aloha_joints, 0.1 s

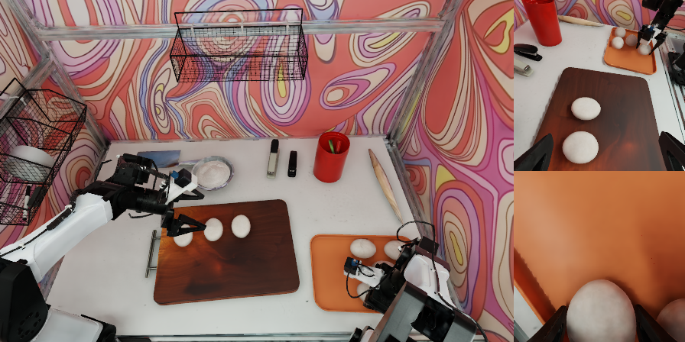R joints -35 76 34 -52 -14 -98, 160 -364 18, 10 24 -97, 89 -45 -2, 66. L joints -15 85 64 -35 53 43, 297 89 198, 11 -86 -50, -97 -20 13, 98. Camera -100 -99 854, 63 5 -78, 4 -100 -4
[-0.257, 1.489, 1.109, -0.618, 0.929, 0.759, 1.00, -0.608, 1.320, 0.598, -0.903, -0.251, -1.719, 0.67]

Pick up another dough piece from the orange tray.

[-0.257, 1.489, 1.109, -0.618, 0.929, 0.759, 0.99, -0.603, 1.315, 0.581, -0.876, -0.250, -1.706, 0.26]
